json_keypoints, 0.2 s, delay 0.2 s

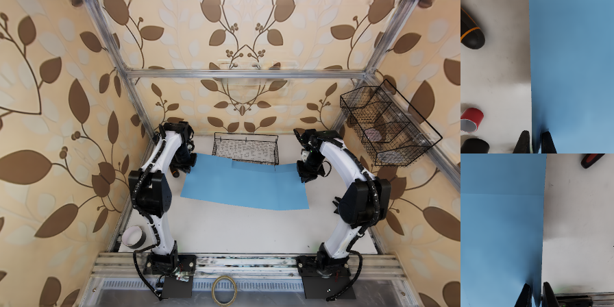R 307 -259 160, -8 2 -100, -9 -100 -2, 8. L 350 261 165, -3 -1 -100, -9 -100 2, 8. Camera -134 60 880, 63 1 -77, 1 -100 0
{"right": {"points": [315.8, -261.6, 279.7, 307.8, -244.9, 160.3, 305.2, -272.6, 159.8]}, "left": {"points": [354.4, 262.9, 284.6, 349.2, 247.5, 164.9, 351.7, 275.3, 164.4]}}

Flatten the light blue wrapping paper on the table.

{"right": {"points": [391.1, -269.0, 279.1, 393.6, -258.0, 159.2, 391.9, -277.9, 159.0]}, "left": {"points": [426.8, 260.3, 278.3, 435.2, 248.6, 158.8, 437.0, 268.5, 158.6]}}
